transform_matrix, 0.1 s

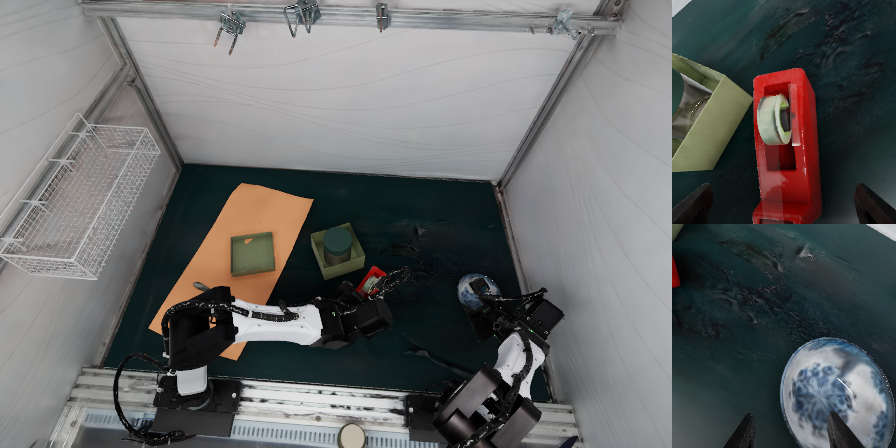R 247 -369 106, 73 27 -63, 51 -83 22, 46. L 235 -86 106, 69 -24 -68, -56 -77 -30, 94. Camera -130 -40 977, 57 4 -82, 7 -100 0
right matrix: 0.467 0.505 0.726 0.247 0.480 -0.834 0.272 -0.369 0.743 0.221 -0.632 0.106; gripper: 0.046
left matrix: 0.452 -0.562 0.692 0.235 -0.594 -0.769 -0.237 -0.086 0.666 -0.304 -0.681 0.106; gripper: 0.094

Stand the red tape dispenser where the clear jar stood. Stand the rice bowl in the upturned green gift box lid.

right matrix: 0.470 0.481 0.740 0.261 0.485 -0.842 0.238 -0.368 0.737 0.247 -0.629 0.089
left matrix: 0.435 -0.553 0.711 0.256 -0.611 -0.761 -0.219 -0.097 0.662 -0.339 -0.669 0.083; gripper: 0.095
